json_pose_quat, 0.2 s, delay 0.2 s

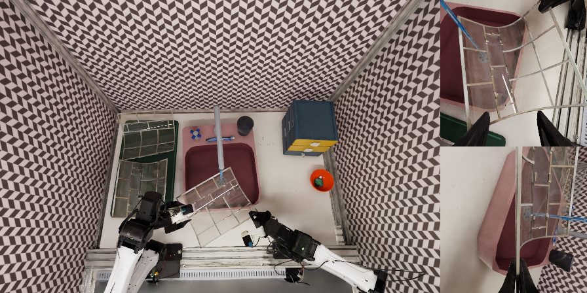R 149 -104 154, 51 56 -65, 58 34 74, 2. L 152 161 237, 21 -64 -74, -96 -29 -1, 51. Camera 89 27 1150, 35 0 -94, -1 -100 0
{"right": {"position": [0.149, -0.104, 0.154], "rotation": [0.109, 0.412, 0.810, 0.403], "gripper": 0.002}, "left": {"position": [0.152, 0.161, 0.237], "rotation": [0.209, 0.749, -0.556, 0.294], "gripper": 0.051}}

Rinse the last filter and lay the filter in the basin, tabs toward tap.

{"right": {"position": [0.144, -0.095, 0.168], "rotation": [0.128, 0.525, 0.756, 0.369], "gripper": 0.000}, "left": {"position": [0.114, 0.155, 0.236], "rotation": [0.057, 0.703, -0.618, 0.347], "gripper": 0.052}}
